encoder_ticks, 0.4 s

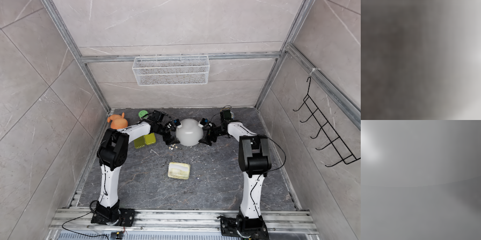R joints 7 123 89 -33 -47 -59, 455 -122 82, 16 76 -63, 97 -24 -3, 94. L joints -19 125 89 -24 38 43, 450 39 68, 17 -71 -69, -96 -28 6, 94. Camera -99 -57 876, 64 8 -76, 8 -100 -4
2129,3452,3056,1672,1508,1377,94,1832,3472,3065,1771,2479,2533,94

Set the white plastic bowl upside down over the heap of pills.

2215,3403,2975,1808,1538,1493,94,1892,3397,2961,1804,2559,2608,94
